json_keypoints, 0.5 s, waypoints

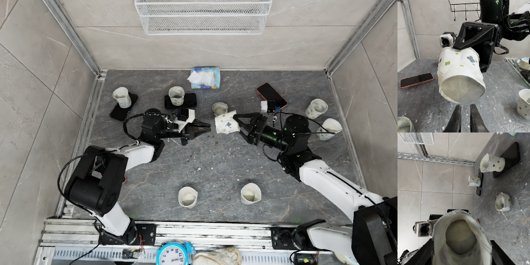R 353 -75 210, 50 85 -16, -1 -18 -98, 56. L 339 29 191, 7 -100 -1, -100 -7 2, 12. Camera 23 36 842, 42 3 -91, 2 -100 -2
{"right": {"points": [292.6, -176.7, 229.2, 352.9, -67.8, 247.9, 352.5, -81.3, 172.9]}, "left": {"points": [331.3, 148.7, 191.3, 323.2, 27.9, 191.0, 355.0, 30.0, 190.3]}}

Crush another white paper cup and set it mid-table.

{"right": {"points": [290.9, -162.1, 225.0, 350.8, -53.3, 241.3, 350.1, -66.1, 170.4]}, "left": {"points": [331.6, 135.2, 204.6, 323.8, 14.4, 204.2, 355.0, 16.5, 203.5]}}
